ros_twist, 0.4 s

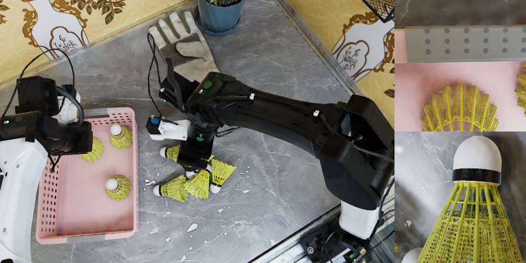R 327 -86 49, -9 28 -96, 75 -61 -25, 81. L 473 132 70, 20 -12 -97, -43 -90 3, 24. Camera 159 -3 745, 28 -16 -95, -49 -87 0

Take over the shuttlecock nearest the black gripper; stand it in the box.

right_twist: {linear: {x: -0.003, y: 0.010, z: -0.035}, angular: {x: 0.01, y: -0.02, z: -0.01}}
right_gripper: {position: 0.082}
left_twist: {linear: {x: 0.001, y: 0.000, z: -0.034}, angular: {x: -0.01, y: -0.02, z: 0.01}}
left_gripper: {position: 0.019}
